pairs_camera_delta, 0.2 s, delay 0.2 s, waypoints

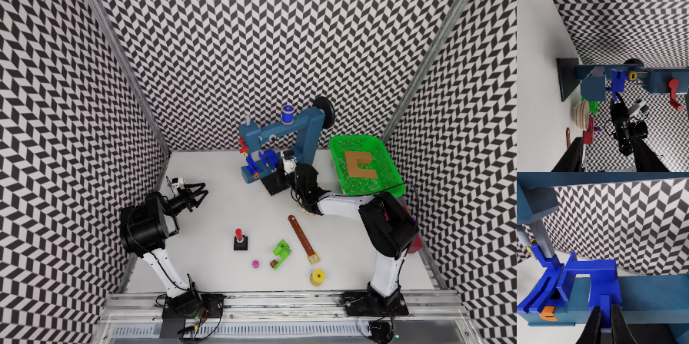R 82 -30 906, -46 -55 70, 88 -36 30, 12. L -218 69 887, 79 -49 37, -1 -62 -78, 45. Camera 884, -2 -63 -78

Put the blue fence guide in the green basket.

R: position x=+29 y=+28 z=-61 rotation rx=+1.8 ry=-0.9 rz=+0.7 grip=-12 | L: position x=+0 y=+0 z=+0 rotation rx=-0.1 ry=+0.7 rz=+0.5 grip=+1
